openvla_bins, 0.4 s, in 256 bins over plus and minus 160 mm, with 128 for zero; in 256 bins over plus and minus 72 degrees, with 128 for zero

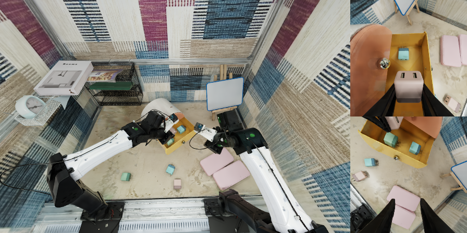R 159 116 614, -27 21 94, 51 -80 32, 51. L -26 90 695, 53 11 84, 62 63 -47, 41. Camera 800, -1 -63 -78

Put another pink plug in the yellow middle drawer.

106 121 157 141 124 148 132 135 133 144 128 127 127 82
